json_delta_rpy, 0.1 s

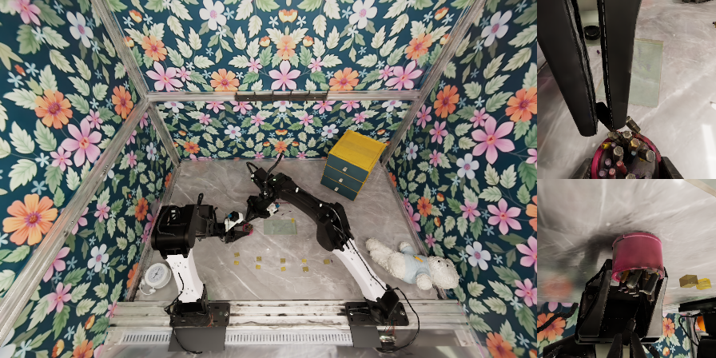R 332 152 87, -28 60 -74, -90 -43 0, 5. L 317 167 28, 19 -92 -35, -98 -21 1, 45. Camera -113 62 906, 63 0 -78, 0 -100 -1

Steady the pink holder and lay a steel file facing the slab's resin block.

{"right": {"position": {"x": 0.2, "y": 0.4, "z": -0.7}, "grip": 0.00}, "left": {"grip": 0.42}}
